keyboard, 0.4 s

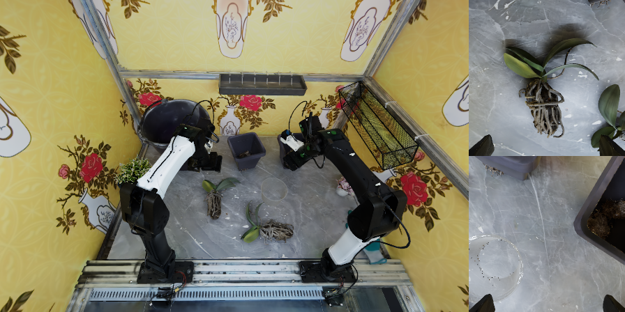R 263 634 523, -16 91 39, 79 -12 60, 84. L -93 647 474, 17 97 16, 98 -15 -10, 83. Camera 857, 1 76 65, 100 -2 0

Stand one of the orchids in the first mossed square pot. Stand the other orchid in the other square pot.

R> a22 f1 s48 k3 q10 l3 x1 L> d14 f43 s19 k9 q5 j2
